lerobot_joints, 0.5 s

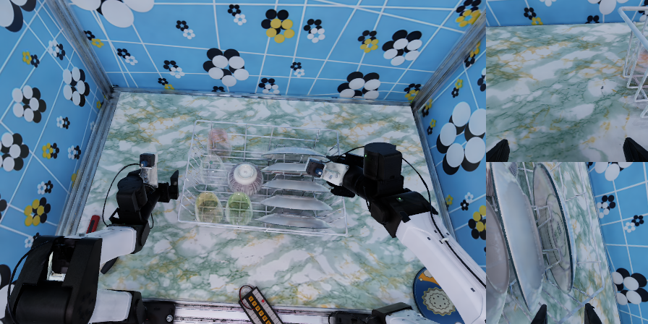R joints 16 76 53 -16 -10 -65, 371 -174 196, 69 36 -63, 72 -23 65, 28. L joints 0 88 20 43 3 1, 376 291 86, 90 -7 -44, -7 -100 1, 92. Camera 10 39 865, 47 1 -88, 5 -100 1
{"right_j1.pos": 15.9, "right_j2.pos": 76.0, "right_j3.pos": 53.2, "right_j4.pos": -16.4, "right_j5.pos": -9.5, "right_j6.pos": -65.3, "right_grip.pos": 30, "left_j1.pos": -0.2, "left_j2.pos": 88.4, "left_j3.pos": 20.1, "left_j4.pos": 42.8, "left_j5.pos": 3.2, "left_j6.pos": 1.5, "left_grip.pos": 100}

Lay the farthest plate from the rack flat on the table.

{"right_j1.pos": 17.5, "right_j2.pos": 78.2, "right_j3.pos": 55.8, "right_j4.pos": -17.0, "right_j5.pos": -8.2, "right_j6.pos": -66.6, "right_grip.pos": 31, "left_j1.pos": -0.2, "left_j2.pos": 88.4, "left_j3.pos": 20.1, "left_j4.pos": 42.8, "left_j5.pos": 3.2, "left_j6.pos": 1.5, "left_grip.pos": 100}
